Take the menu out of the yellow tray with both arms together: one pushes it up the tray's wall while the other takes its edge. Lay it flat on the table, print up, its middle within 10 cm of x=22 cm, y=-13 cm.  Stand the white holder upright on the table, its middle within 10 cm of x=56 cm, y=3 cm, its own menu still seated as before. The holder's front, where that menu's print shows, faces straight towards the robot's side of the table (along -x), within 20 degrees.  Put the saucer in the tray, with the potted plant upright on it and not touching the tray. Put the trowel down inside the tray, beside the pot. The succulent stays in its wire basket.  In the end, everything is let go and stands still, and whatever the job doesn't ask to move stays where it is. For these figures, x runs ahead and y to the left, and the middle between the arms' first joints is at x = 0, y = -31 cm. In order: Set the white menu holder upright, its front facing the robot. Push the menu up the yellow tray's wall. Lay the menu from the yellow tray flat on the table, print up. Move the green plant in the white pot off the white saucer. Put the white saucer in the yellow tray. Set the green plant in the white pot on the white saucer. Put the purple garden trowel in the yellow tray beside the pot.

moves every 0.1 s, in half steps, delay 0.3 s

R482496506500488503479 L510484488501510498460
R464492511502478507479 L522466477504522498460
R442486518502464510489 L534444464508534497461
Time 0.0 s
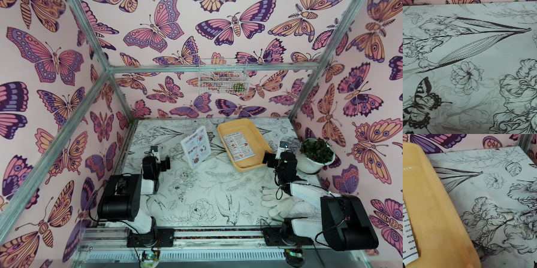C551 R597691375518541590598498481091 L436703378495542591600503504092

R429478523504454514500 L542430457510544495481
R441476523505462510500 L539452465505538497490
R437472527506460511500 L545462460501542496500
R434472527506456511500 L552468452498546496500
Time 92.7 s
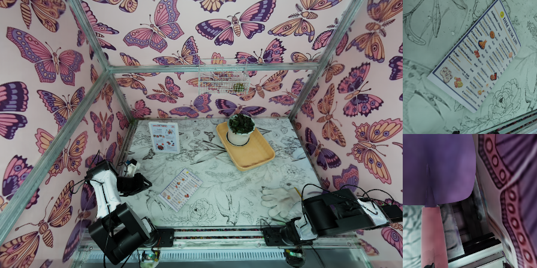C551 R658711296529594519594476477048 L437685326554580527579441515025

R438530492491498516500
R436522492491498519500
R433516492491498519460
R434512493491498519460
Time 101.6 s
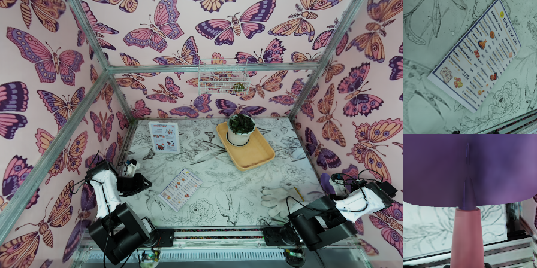C551 R638692308513597521599488492021 L437685326554580527579441515025

R453510542499470504490
R451510547499468504490
R457512540498472506490
R456510544498470506490
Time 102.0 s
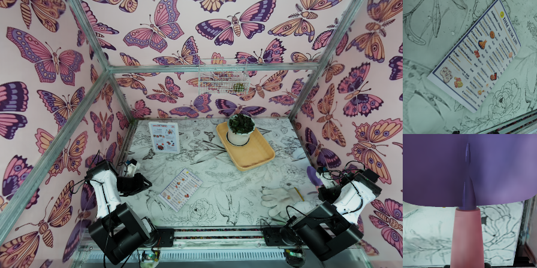C551 R633692315510597523599488509021 L437685326554580527579441515025

R458510551497468503490
R463508545497472503490
R467504551499470502490
R469502558500468500490
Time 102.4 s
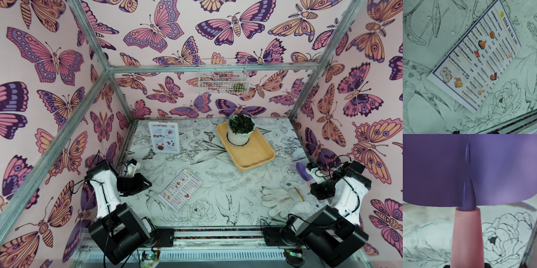C551 R624693324504597523595489529021 L437685326554580527579441515025

R472502550502472501490
R468504555502468501490
R464502559502464501490
R468504555502468501490
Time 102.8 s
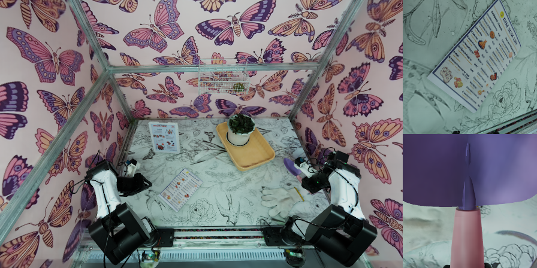C551 R618693331499597523589490545021 L437685326554580527579441515025

R464504559502464501490
R460504561502460501490
R467504553502466501490
R460506558502462501490
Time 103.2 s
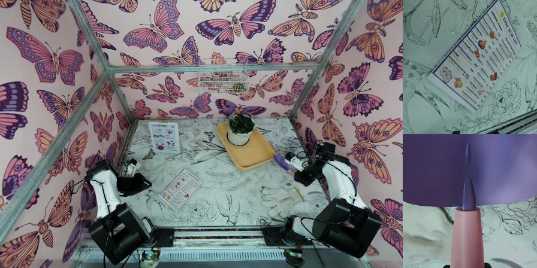C551 R613692339496597522580490559021 L437685326554580527579441515025

R458508561502458501490
R465508552502464501490
R461512557500460503490
R456512560500458503490
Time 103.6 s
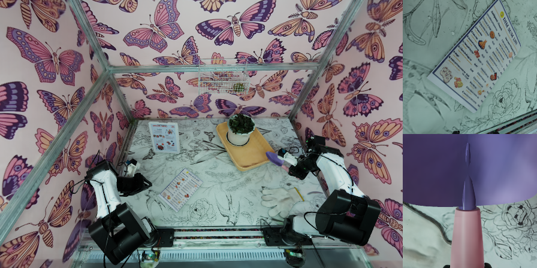C551 R607692347493598521569490572021 L437685326554580527579441515025

R464510551502464504490
R455514551500460506490
R454516556499456504490
R464514548499464504490
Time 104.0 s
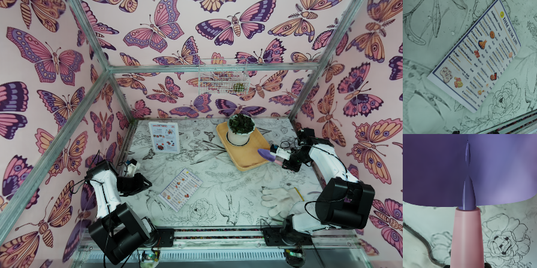C551 R600692358489597520551489585021 L437685326554580527579441515025

R455520549496458505490
R452522549496454505490
R462518541496462505490
R455524543496458505490
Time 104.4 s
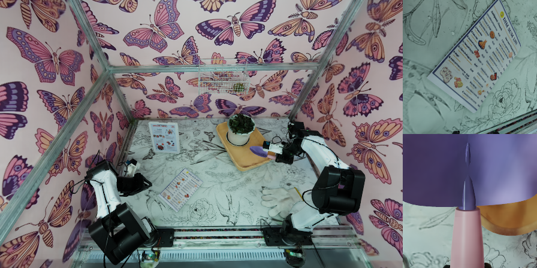C551 R595693365486597518536488592021 L437685326554580527579441515025

R454526544493454505490
R462522538495462506490
R456528541493458505490
R455530540493454505490
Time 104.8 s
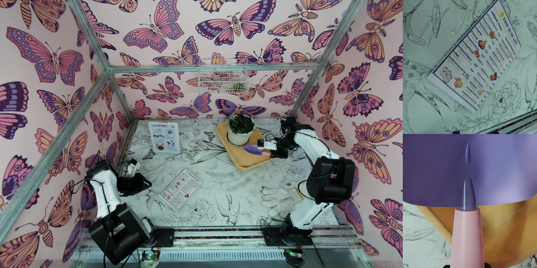C551 R590693375484597516518487598021 L437685326554580527579441515025

R461524533493462505490
R464550527493464505490
R468572515490466505490
R473576516490470505490
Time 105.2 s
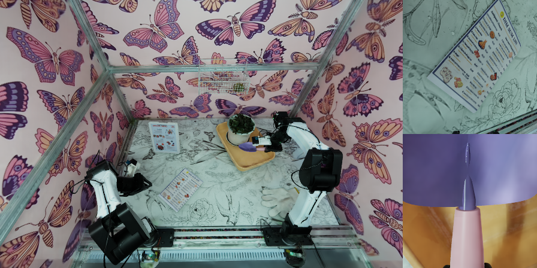C551 R584695385481597514499485599021 L437685326554580527579441515025

R478590510490478505490
R486596504495486506490
R490574499498492506490
R491572492495494506490
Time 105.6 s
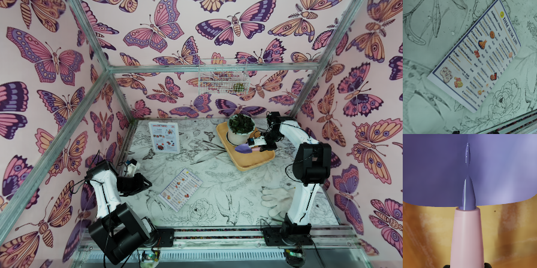C551 R581703387480598508487489599021 L437685326554580527579441515025

R491566492495494506490
R491556492493496505490
R492548488493496505490
R493540486492496503518
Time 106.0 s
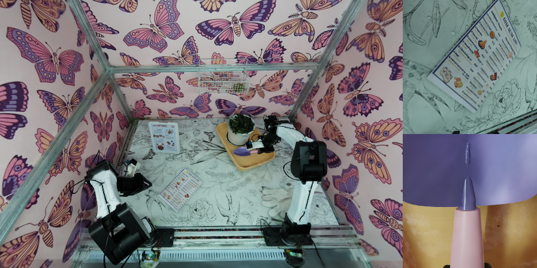C551 R580710388480597510485487598021 L437685326554580527579441515025

R493536483490496505518
R493534481490496505516
R493534481490496505500
R494532482489496504500
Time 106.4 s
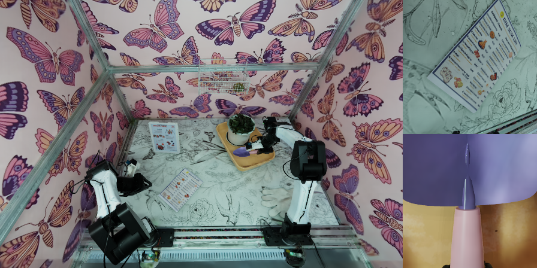C551 R580711389480597511485486598038 L437685326554580527579441515025

R495522488493496502500
R498480493
R500438497
R501394496
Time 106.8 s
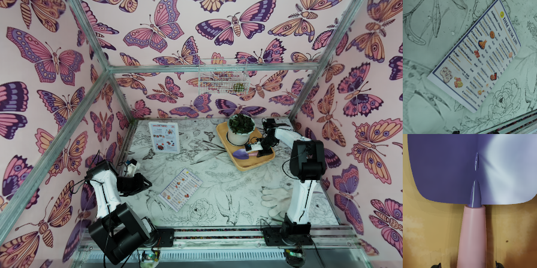C551 R580716387478597507484490598038 L437685326554580527579441515025

R505358497
R519346469
R534346439
R541366419
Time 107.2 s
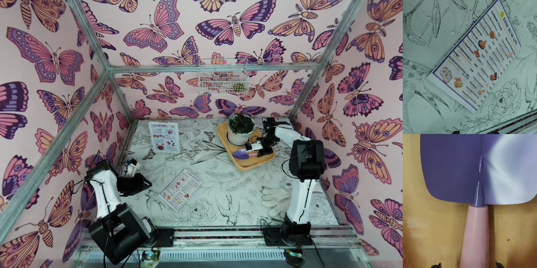C551 R580709388478597505483491598038 L437685326554580527579441515025

R548388420
R534428442
R516460461
R505480476
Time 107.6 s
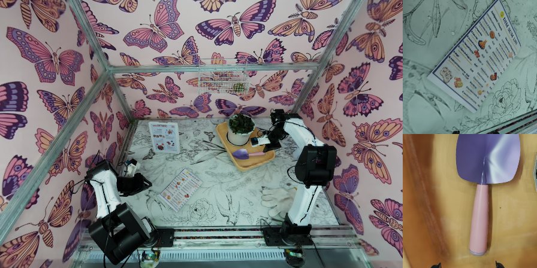C551 R584689381477597508483488598038 L437685326554580527579441515025

R504484483
R503484487
R502482489
R504482490
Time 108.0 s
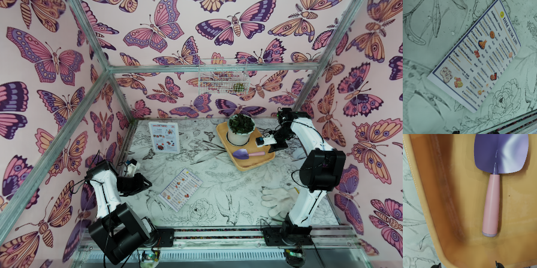C551 R586686377477597506482489598038 L437685326554580527579441515025

R502484494
R503486497
R503494500
hold
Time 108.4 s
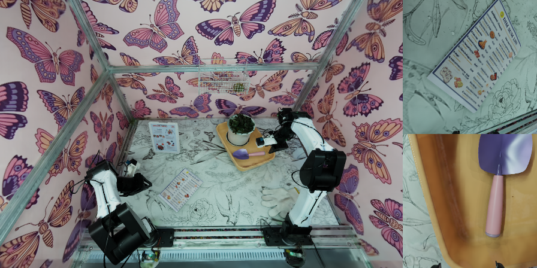C551 R586686376477597506482490598038 L437685326554580527579441515025

hold
hold
hold
hold
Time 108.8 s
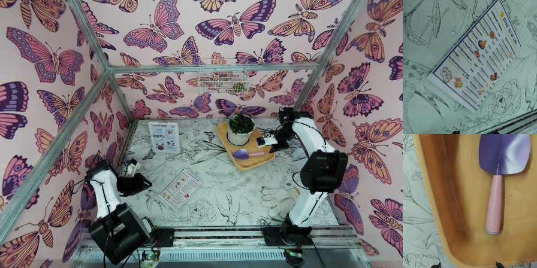C551 R586684375478597507482489598038 L437685326554580527579441515025

hold
hold
hold
hold
